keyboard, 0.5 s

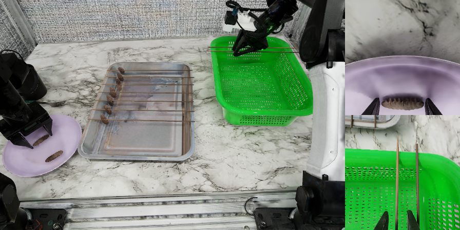R 203 393 628, -54 83 15, 7 -14 99, 19. L -380 480 345, 0 100 0, 65 0 76, 51. Camera 500, -2 75 66, 100 2 0

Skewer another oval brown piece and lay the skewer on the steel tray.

R> a1 r1 x5 L> s1 x7
